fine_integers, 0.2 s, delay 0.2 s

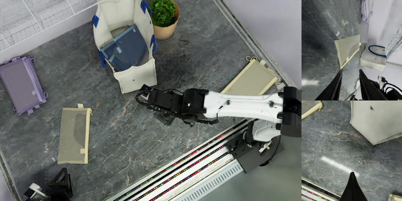R 262 -46 123, 35 17 -92, 44 -90 0, 0. L 234 363 76, 74 -45 -50, 43 -27 86, 39. Camera 102 87 1010, 22 -13 -97, -51 -86 0
26172,-4629,12255,-29165,-6829,-5900,0,23364,36256,7554,18835,10530,6127,3880

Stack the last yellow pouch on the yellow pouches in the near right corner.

32227,6741,10650,-27407,-9470,-7668,5,23288,36220,7279,18522,10670,6152,3856
